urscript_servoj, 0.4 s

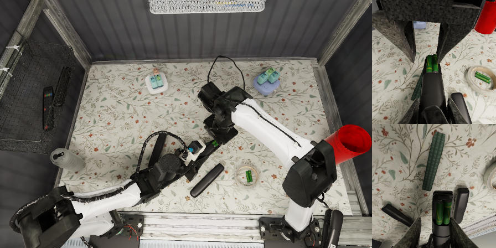R joints 37 111 99 -74 -5 88, 291 -58 135, -1 12 -99, -76 -64 -7, 35. L joints -55 79 27 28 -5 -2, 231 -6 122, 58 -70 -42, -77 -64 0, 33. Camera -1 -3 868, 42 7 -90, 2 -100 -6
servoj([0.6513, 1.9304, 1.7209, -1.2854, -0.0871, 1.5318]) # right
rq_move(156) # right
servoj([-0.9607, 1.3752, 0.4674, 0.4848, -0.0788, -0.0375]) # left
rq_move(161) # left

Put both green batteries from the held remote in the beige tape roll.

servoj([0.6591, 1.9559, 1.7087, -1.3136, -0.0913, 1.5308]) # right
rq_move(157) # right
rq_move(255) # left
